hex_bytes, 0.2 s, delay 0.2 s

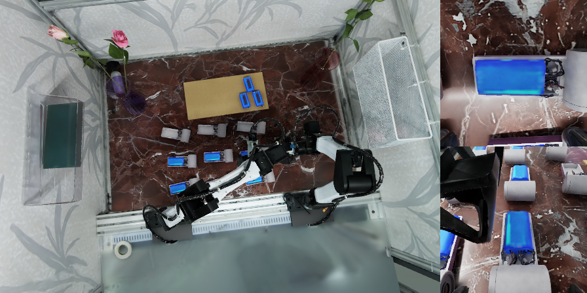R 225 1047 144, -92 39 -9, -10 1 100, 76. L 132 1031 101, -2 99 15, 99 1 10, 86. Camera 1103, 0 99 16, 100 0 0

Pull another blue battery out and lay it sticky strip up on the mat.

7CB8108438017FA7F830D8587F787B8067FE7FA157
